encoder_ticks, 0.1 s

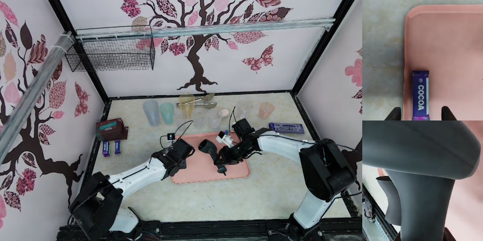R joints 28 103 61 -33 -42 14, 262 -41 73, -13 69 -71, 27 -67 -69, 34. L joints -42 81 44 -27 -22 -40, 278 156 79, 56 4 -83, 9 -100 2, 40. Camera -120 76 886, 60 5 -79, 2 -100 -5
2364,3217,2745,1670,1572,2209,34,1573,2966,2545,1742,1803,1589,40

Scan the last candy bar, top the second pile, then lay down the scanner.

2364,3217,2745,1670,1572,2209,0,1557,2978,2553,1721,1780,1569,40
